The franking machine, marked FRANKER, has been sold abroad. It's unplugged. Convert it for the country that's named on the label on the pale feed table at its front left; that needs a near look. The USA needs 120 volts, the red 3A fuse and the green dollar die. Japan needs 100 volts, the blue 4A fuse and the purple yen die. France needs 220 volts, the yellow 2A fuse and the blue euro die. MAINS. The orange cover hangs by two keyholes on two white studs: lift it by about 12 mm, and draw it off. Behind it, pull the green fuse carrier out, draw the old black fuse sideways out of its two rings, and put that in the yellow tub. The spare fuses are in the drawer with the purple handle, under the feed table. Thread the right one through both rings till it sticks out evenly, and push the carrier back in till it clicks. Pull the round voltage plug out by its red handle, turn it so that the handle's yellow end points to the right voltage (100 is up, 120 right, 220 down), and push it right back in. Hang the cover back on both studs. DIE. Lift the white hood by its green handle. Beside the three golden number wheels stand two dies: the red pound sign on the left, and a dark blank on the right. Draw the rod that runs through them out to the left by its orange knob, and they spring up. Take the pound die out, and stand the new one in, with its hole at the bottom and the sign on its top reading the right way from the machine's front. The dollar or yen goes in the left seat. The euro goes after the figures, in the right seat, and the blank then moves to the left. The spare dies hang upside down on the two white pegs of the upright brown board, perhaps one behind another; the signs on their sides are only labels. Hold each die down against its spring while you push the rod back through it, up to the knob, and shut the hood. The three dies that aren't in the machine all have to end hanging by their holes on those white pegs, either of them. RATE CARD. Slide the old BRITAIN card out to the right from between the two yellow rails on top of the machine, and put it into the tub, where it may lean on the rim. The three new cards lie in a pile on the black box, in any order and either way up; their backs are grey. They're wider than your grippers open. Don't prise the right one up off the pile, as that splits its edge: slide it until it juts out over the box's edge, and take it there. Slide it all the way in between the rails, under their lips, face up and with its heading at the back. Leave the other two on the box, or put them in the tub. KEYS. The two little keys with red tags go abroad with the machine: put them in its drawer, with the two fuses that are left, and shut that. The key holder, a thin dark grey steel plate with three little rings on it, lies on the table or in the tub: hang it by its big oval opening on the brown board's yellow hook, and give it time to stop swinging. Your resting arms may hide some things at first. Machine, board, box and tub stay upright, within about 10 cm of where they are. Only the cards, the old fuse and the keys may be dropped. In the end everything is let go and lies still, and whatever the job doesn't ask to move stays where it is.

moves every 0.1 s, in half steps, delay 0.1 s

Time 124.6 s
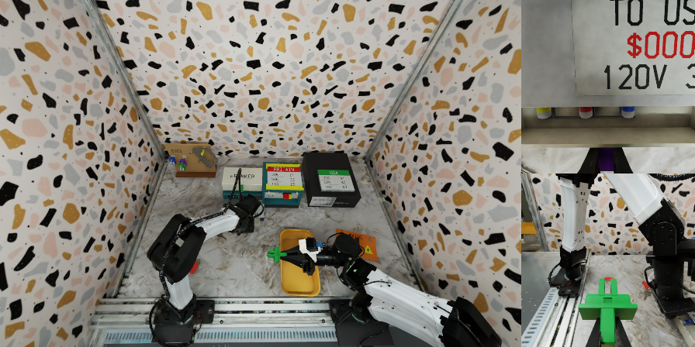C551 R519676305400507502502500600011 L484723351499595531600501502012

L494506404465498501490
L494506404465498501490
L494506407465498501490
L494506410466498499490
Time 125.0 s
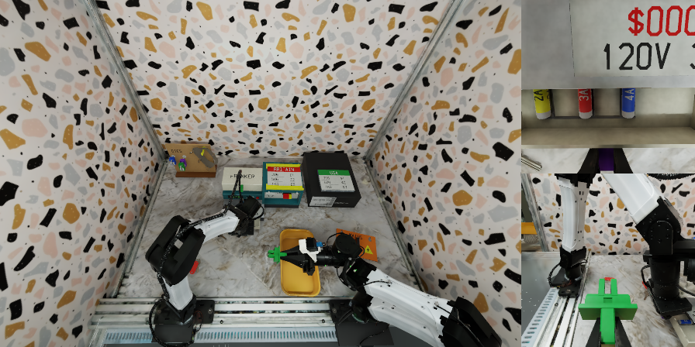C551 R519676305400507502502500600011 L484723348499596528600501502012

L494506415467498501490
L494506418467498501490
L493506420469498499490
L493506422469498499490
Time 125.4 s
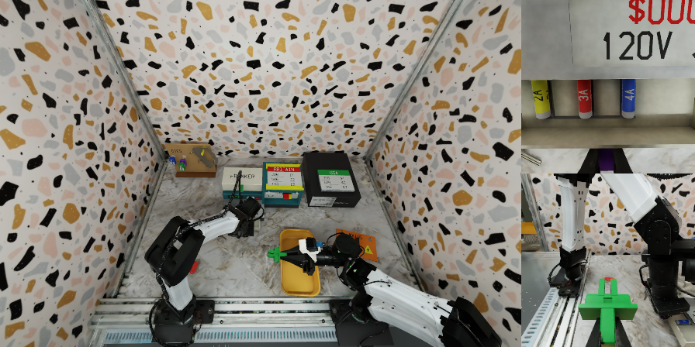C551 R519676305400507502502500600011 L484723347499596527600501502012

L494506425470498501490
L494506437472498502490
L494506447476498500490
L493506457479498500490
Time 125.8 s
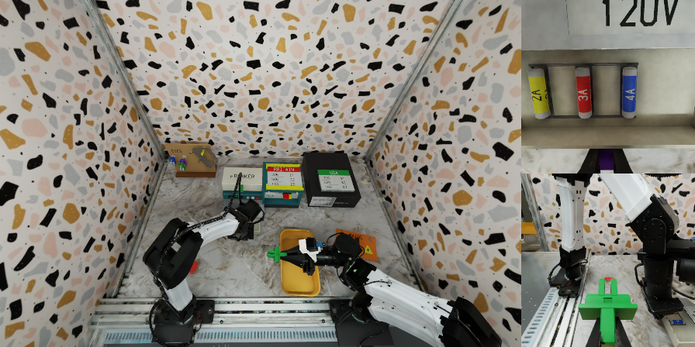C551 R519676305400507502502500600011 L484723343499597523600501502012

L493506462482498500490
L494506468483498501490
L494506473486498501490
L494504479489498501490
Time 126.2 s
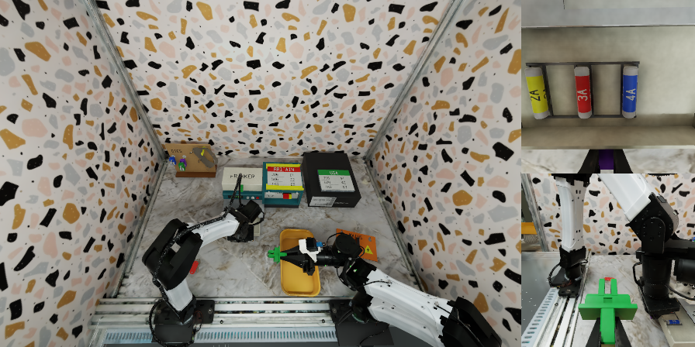C551 R519676305400507502502500600011 L484723340499598519600501502012

L495504485492498501490
L495504490494498500490
L495504496
L496504499
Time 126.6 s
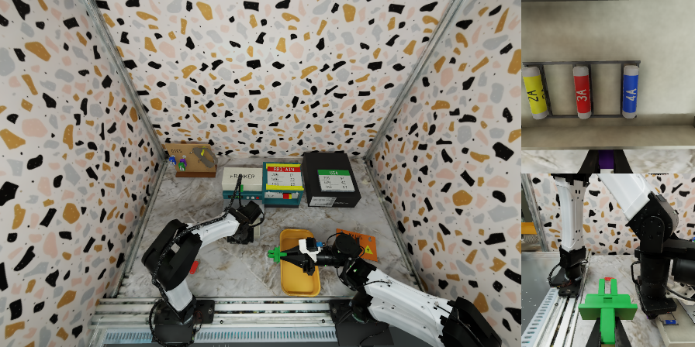C551 R519676305400507502502500600011 L484723338499599516600501502012

L496504502
L496504505
L498504506
L498504506
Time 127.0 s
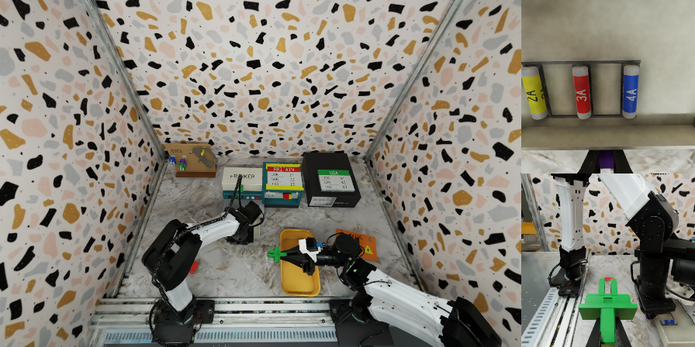C551 R519676305400507502502500600011 L484723337499599514600501502012

L498504506
L498504506
L498504506
L499504504
L499504504502500501517
L499504504502500501517
L498504509503502503513
L497494537519506506500
L499488550524508505500
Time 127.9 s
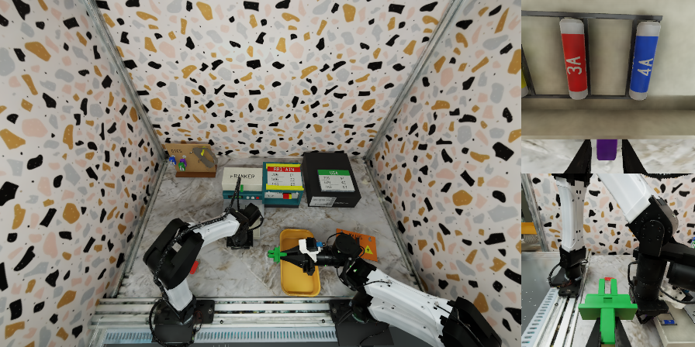C551 R519676305400507502502500600011 L484725331501600502600499506027

L499488550526508507500
L497474546523508507500
L497458537520506507500
L491438537512502505500
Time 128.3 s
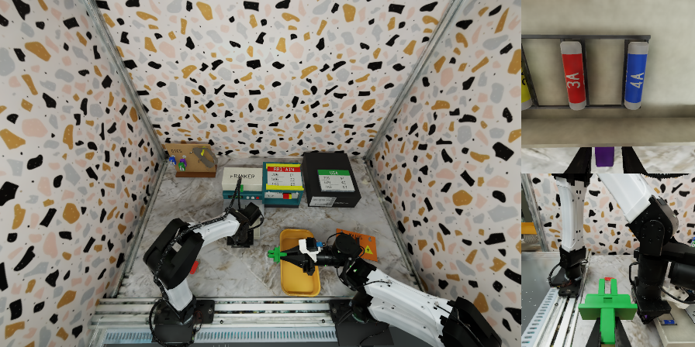C551 R519676305400507502502500600011 L485724334501600507600499504027

L487420536505502504500
L478432537496500505500
L475454531492502506500
L473478519488502505500
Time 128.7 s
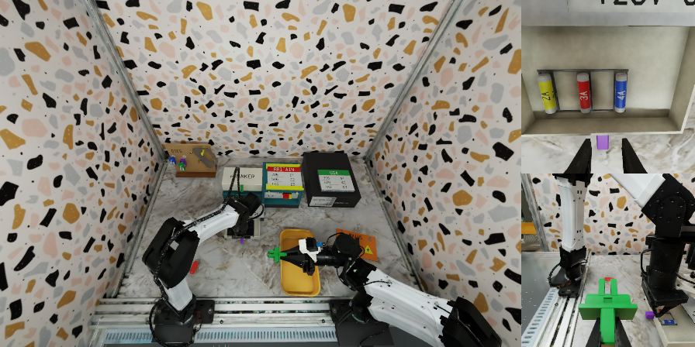C551 R519676305400507502502500600011 L485715341502600509600498504027

L476496509485504508500
L479500506485504508500
L485496511489504506500
L485494514490504505500
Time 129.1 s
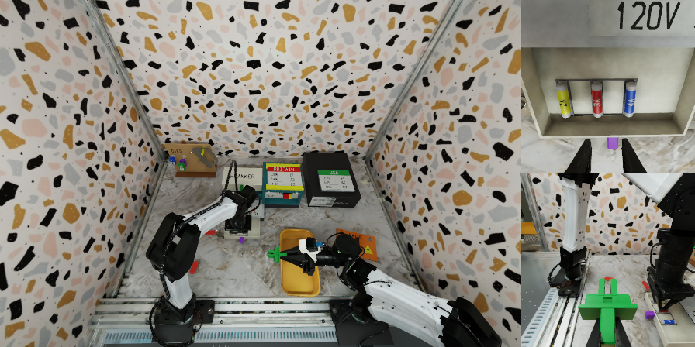C551 R519676305400507502502500600011 L482714343501600503600499504027

L484494515490504505500
L486496509493502505500
L489496504496502505500
L491496498
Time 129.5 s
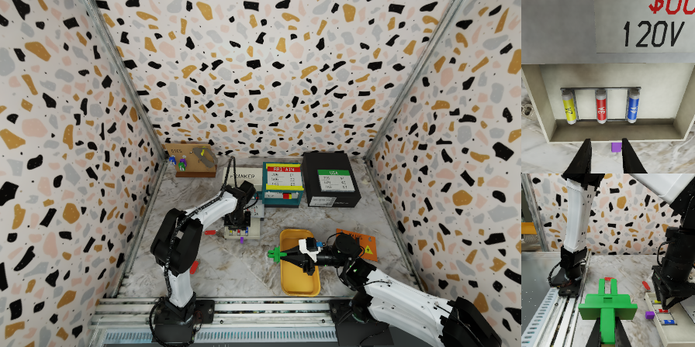C551 R519676305400507502502500600011 L481714346501600499600499503027

L493496499
L494496500
L493496502
L493496502
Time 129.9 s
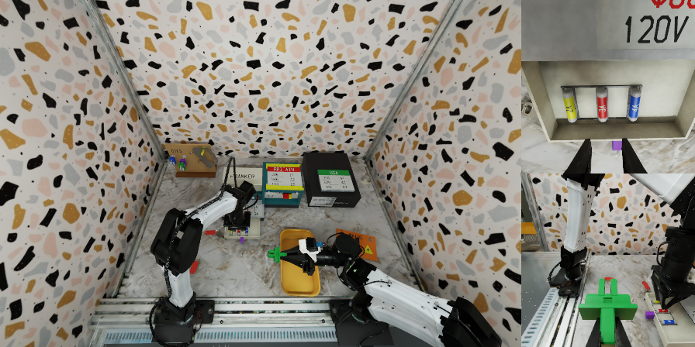C551 R519676305400507502502500600011 L481714345501600498600499503027

L495496503
L495498503
L496500502
hold
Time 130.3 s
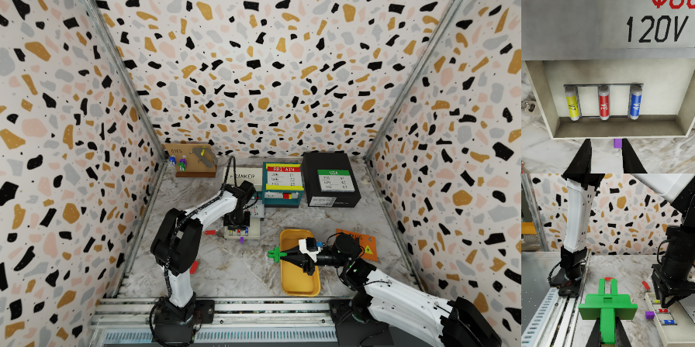C551 R519676305400507502502500600011 L481713345500600498600500502027

hold
hold
hold
L500506500498500499493
L500512500498500499493
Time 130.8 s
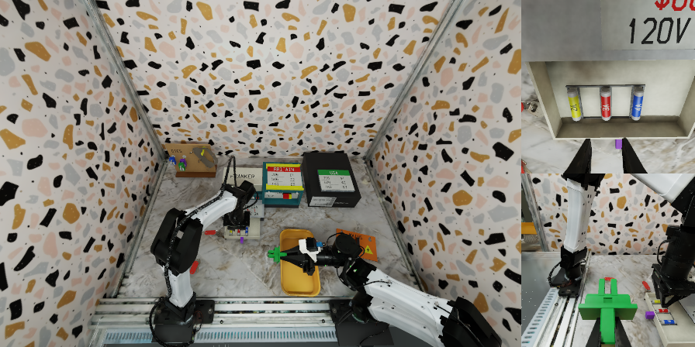C551 R519676305400507502502500600011 L480713345499600498600501502026

L500524500497500500486
L500532500497500500489
L500534500497500500494
L498534499
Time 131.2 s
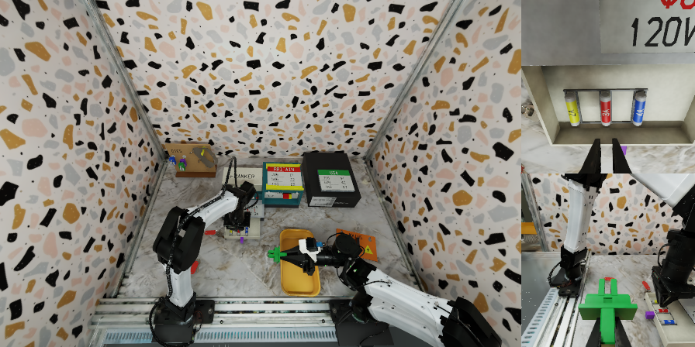C551 R519676305400507502502500600011 L480716346498600497600502502011

L498530496
L498530496497500497500
L497526497
L497526497
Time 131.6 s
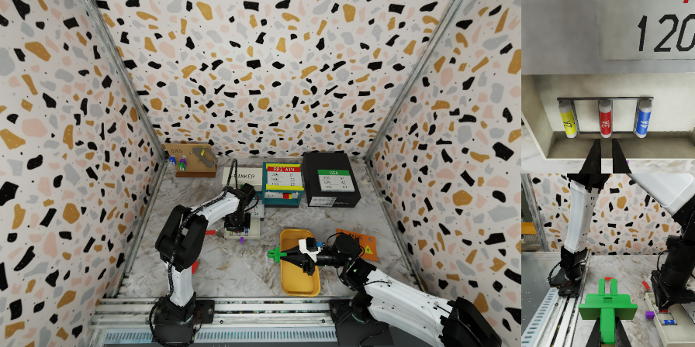C551 R519676305400507502502500600011 L480719346498600496600502502011

L500528494
L501522493
L501518493
L501512493
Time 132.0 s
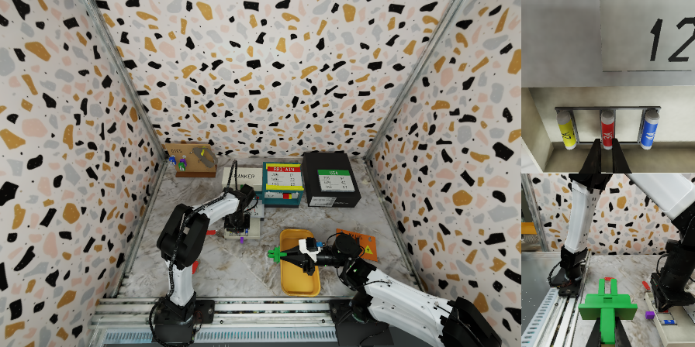C551 R519676305400507502502500600011 L480721346498600496600502502011

L501512493
L499512492
L501510490
L501508493
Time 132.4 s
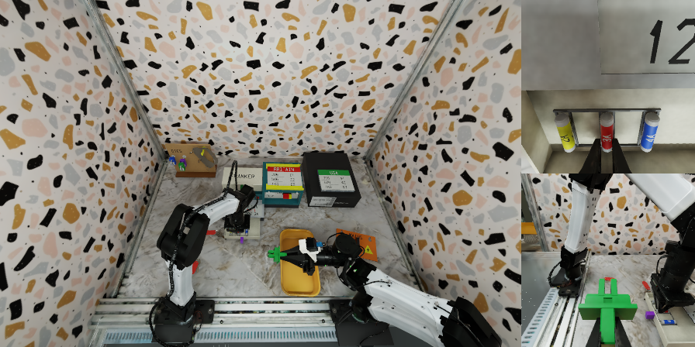C551 R519676305400507502502500600011 L480722346498600496600502502011

L503504497
hold
hold
hold
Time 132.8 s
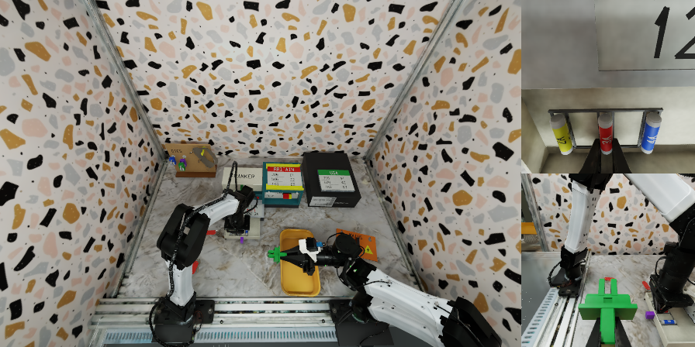C551 R519676305400507502502500600011 L480723345499600495600501502011

hold
hold
R500500500500500500504 L498500499500500500495
L498500499500500500495
L498500499500500500494
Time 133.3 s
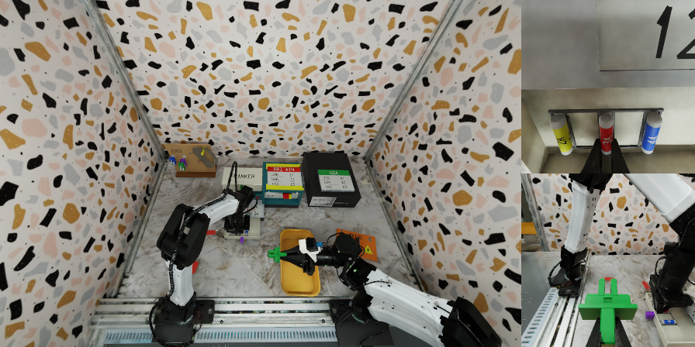C551 R519676305400507502502500600011 L480723345499600495600501502009

L500500500500500500495
L498500499500500500495
L500492500500500500504
L500484500
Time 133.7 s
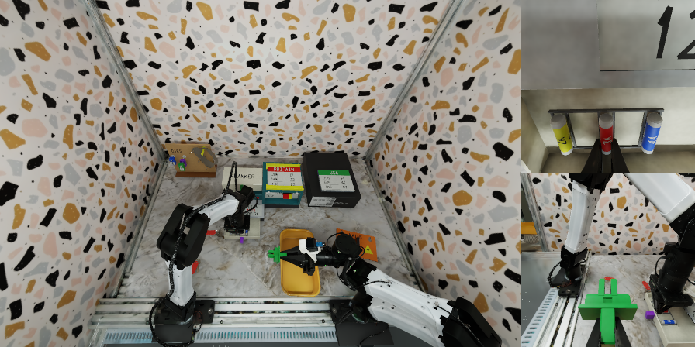C551 R519676305400507502502500600011 L480723345499600495600501502009

L499454502
L499424502
L500426506
L502408510
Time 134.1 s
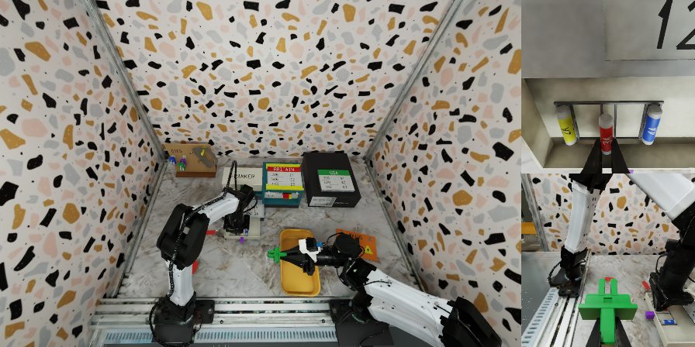C551 R519676305400507502502500600011 L480720345498600493600502502009

L499396504
L497396503
L497416500
L495444493
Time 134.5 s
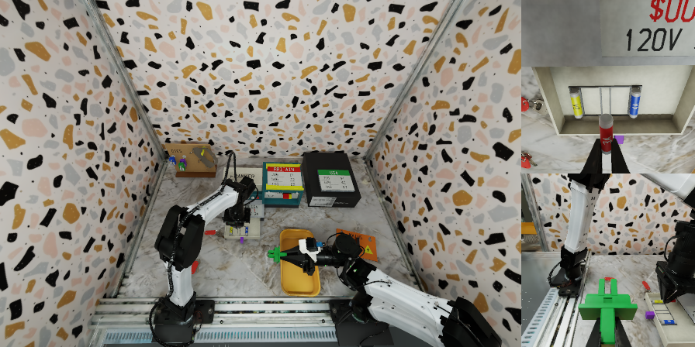C551 R519676305400507502502500600011 L481710347499600494600501502009

L500458484504498493500
L509458481509496487500
L522450469517492472500
L532450454520488462500
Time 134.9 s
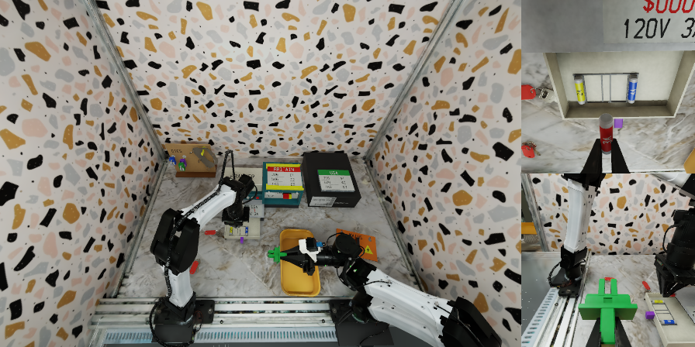C551 R519676305400507502502500600011 L480705345501600495600499503009

L542450452521486455500
L554448457523484449500
L561448460523486446500
L562450459520486443500
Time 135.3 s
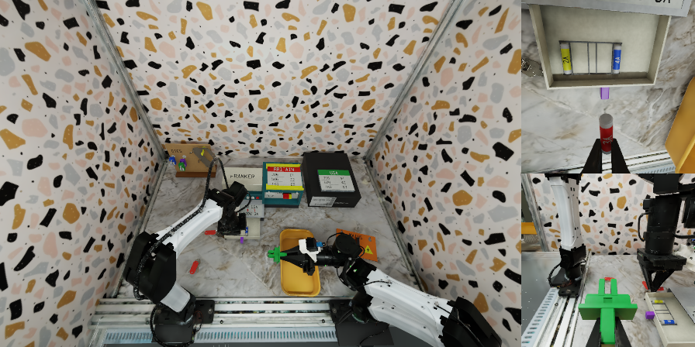C551 R519676305400507502502500600011 L482699334519598503598481508009

L564446460517490441500
L567444460516492439500
L567442460513496437500
L568438459511498435500
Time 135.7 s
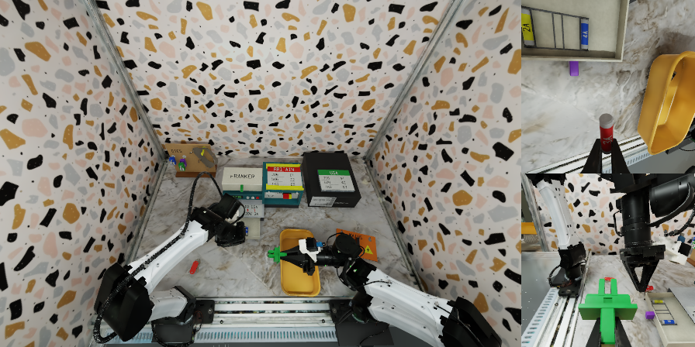C551 R519676305400507502502500600011 L487694325542590511590457511009

R501502511 L568436456508502436500
R502502525497498500500 L569432454508504436500
R502500523 L568428453507508434500
R501490517 L568426453504510435500
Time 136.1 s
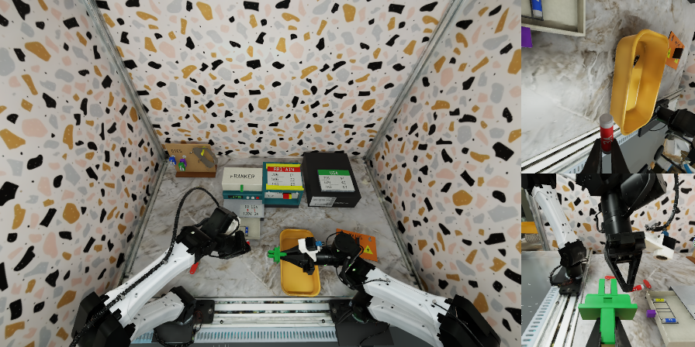C551 R519678306400509501501502600011 L493689315563577512576436511009

R498478506506498505500 L566422452503514433500
R499472504508498507500 L566418449501518435500
R499474504508500507500 L562418450501520438500
R499474507508500507500 L558418455503520442500
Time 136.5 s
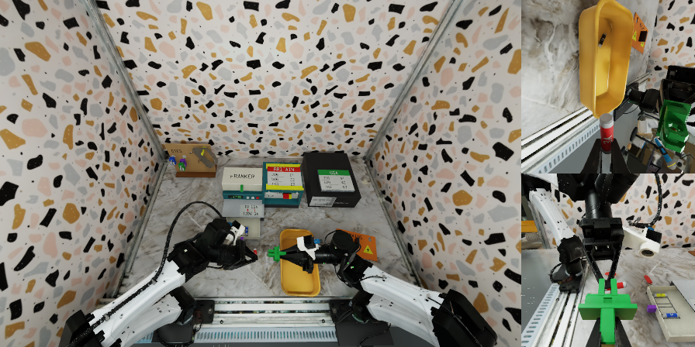C551 R519679307400510500500504600011 L499685306581559507558419510009

R499478507506500505500 L551422463505518449500
R500482506505500504500 L538432478506514460500
R500492503 L531434482507512464500
L527438484508512467500
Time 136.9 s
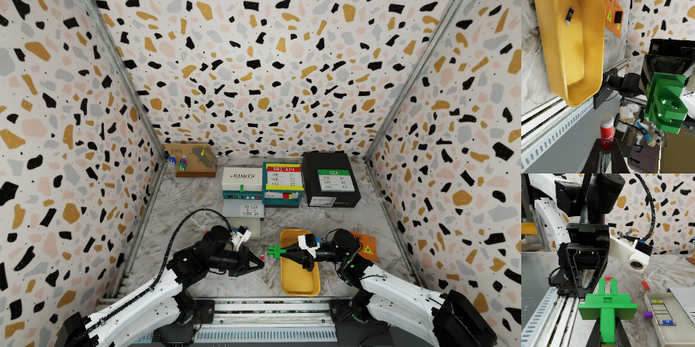C551 R519676308400507500500501600011 L504680300589545500545411510009

L527444478509512468500
L526446480508512470500
L523446483509510471500
L522446484509510471500
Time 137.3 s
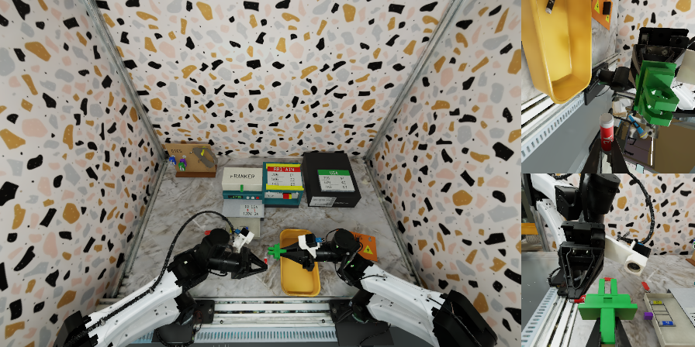C551 R519676308400507500500500600011 L506678298592538497538408510009

L520446483509510471500
L519448485511510472500
L515450489511508475500
L514452493511506478500
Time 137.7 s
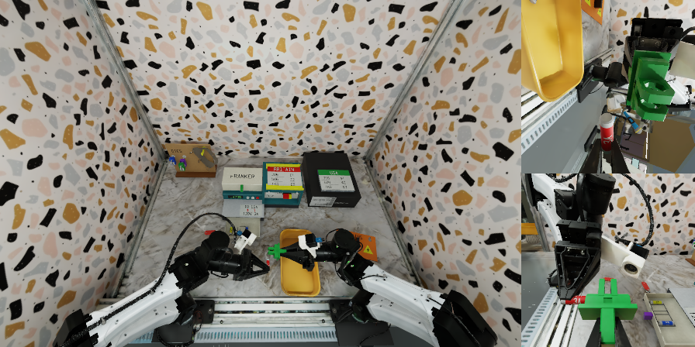C551 R519676308400507500500500600011 L507677296594533494534406510009

L511456494511506481500
L510458495510506482500
L510460495510506482500
L510460495512506484500
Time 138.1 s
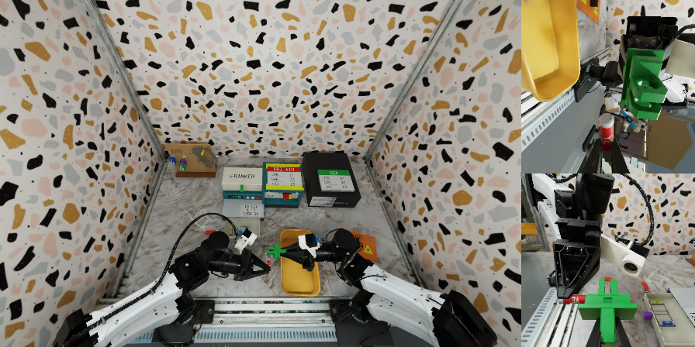C551 R519676308400507500500500600011 L508676296595532494532406510009

L508464497510504485500
L507470498509502487500
L504478501508502491500
L503488503504500495500
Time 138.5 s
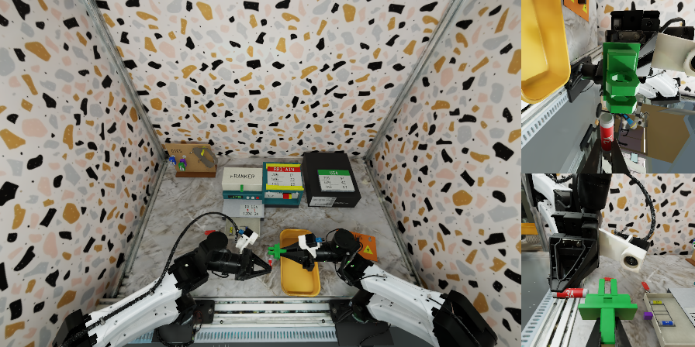C551 R519676308400507500500500600011 L509672295596526493527404506009

L502496501
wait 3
L500500506
L502500507502500501500
L502500513
L503498518504502498500
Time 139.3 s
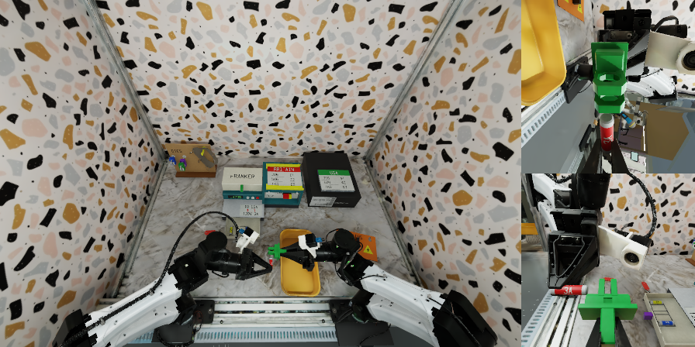C551 R519676308400507500500501600011 L509672295596525493526403505009

L502492515505502497500
L501488511507502495500
L502486504507502495500
L500484503507502495500
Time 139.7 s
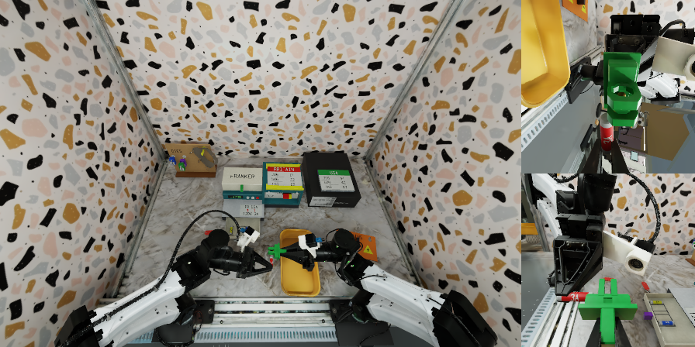C551 R519676308400507500500501600011 L509673296596526492527404506009

L500486503505502497500
L499486504505500497500
L500486503
L500490503
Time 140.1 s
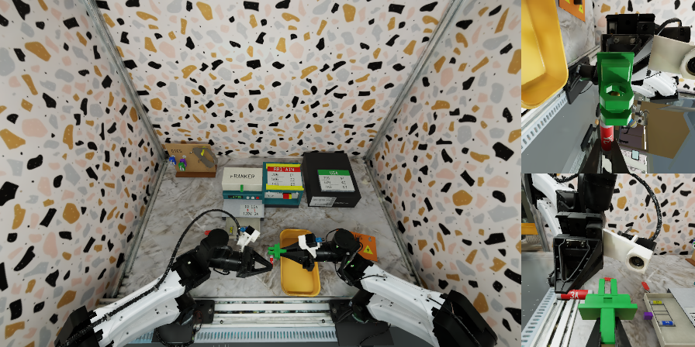C551 R519676308400507500500501600011 L509672297596525492526403504009

L500494503
hold
hold
hold
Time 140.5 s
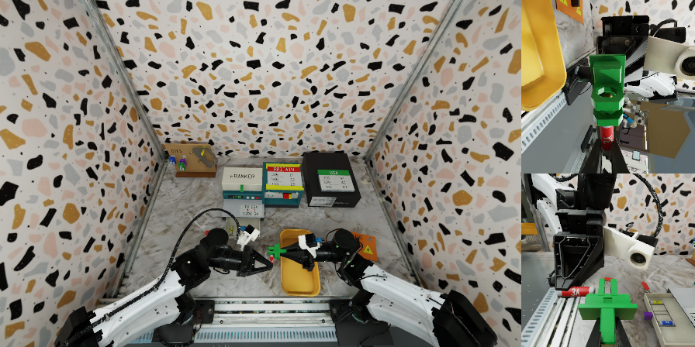C551 R519676308400507500500501600011 L509671297597525492525403503009

hold
L500498500
L500496503
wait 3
L498506499
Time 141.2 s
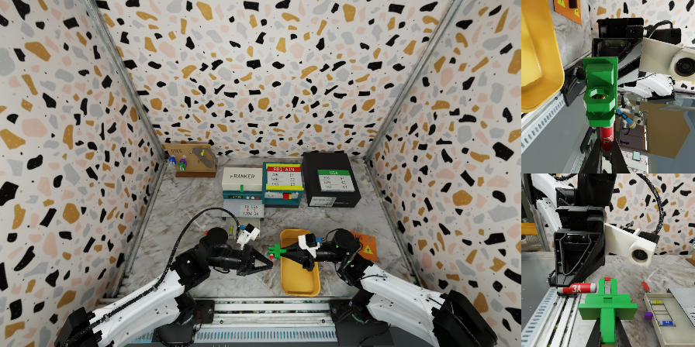C551 R519676308400507500500501600011 L510671297597524492524403502009

L498506499
L500506500
L500506500
L500506500
L500506500
L500506500
L500506500
L500504500
L498504499
L498506499
L498508499
L498508499
L498506499
L498506499
L498508499
L498506499
L498506499
L498506499
L498504499
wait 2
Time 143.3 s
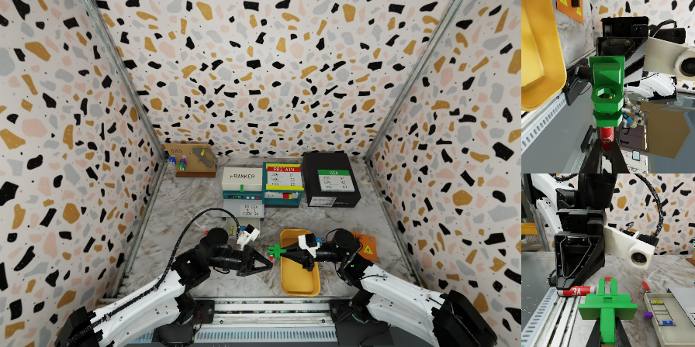C551 R519676308400507500500501600011 L509672297597525492525403503009

hold
L500500503
L502500504
L502500510
L501500514
L503498518500500500500
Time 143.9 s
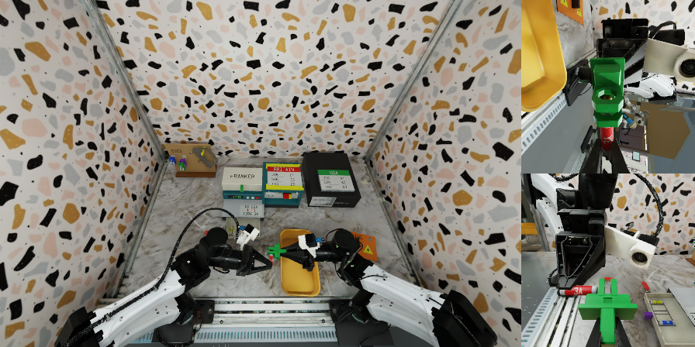C551 R519676308400507500500501600011 L509672298597525492525403503009

L504494520
R498498496 L504490522
R500498494 L505484525
R498498493 L506480529505496497500
